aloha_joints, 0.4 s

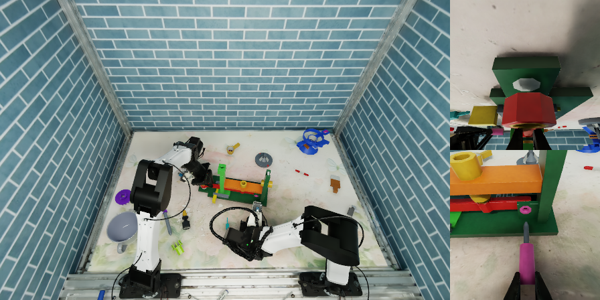R joints 70 108 46 -14 59 74, 237 -65 37, 84 -17 -51, -20 -98 0, 15. L joints -15 126 93 -55 30 -95, 385 112 47, -10 -49 -87, 98 -20 0, 12. Camera -126 62 903, 64 -1 -77, -1 -100 1
[-0.268, 2.192, 1.626, -0.962, 0.520, -1.650, 0.13, 1.228, 1.887, 0.794, -0.246, 1.026, 1.298, 0.16]

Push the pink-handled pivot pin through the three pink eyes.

[-0.268, 2.198, 1.625, -0.961, 0.522, -1.645, 0.00, 1.220, 1.883, 0.791, -0.230, 1.020, 1.284, 0.00]
